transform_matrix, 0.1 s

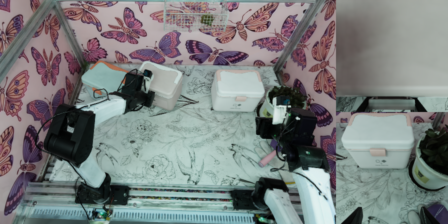R 242 -312 211, 82 0 -57, 1 -100 0, 70. L 421 151 121, 68 -28 -68, -38 -92 0, 42. Camera -161 37 842, 56 3 -83, 4 -100 -1
right matrix: 0.567 0.006 0.824 0.242 0.004 -1.000 0.004 -0.312 0.824 0.001 -0.567 0.211; gripper: 0.070
left matrix: 0.630 -0.382 0.676 0.421 -0.259 -0.924 -0.280 0.151 0.732 0.001 -0.682 0.121; gripper: 0.042

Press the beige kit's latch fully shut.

right matrix: 0.568 0.004 0.823 0.242 0.002 -1.000 0.004 -0.312 0.823 0.000 -0.568 0.211
left matrix: 0.631 -0.381 0.676 0.419 -0.259 -0.925 -0.279 0.153 0.731 0.001 -0.682 0.116; gripper: 0.056
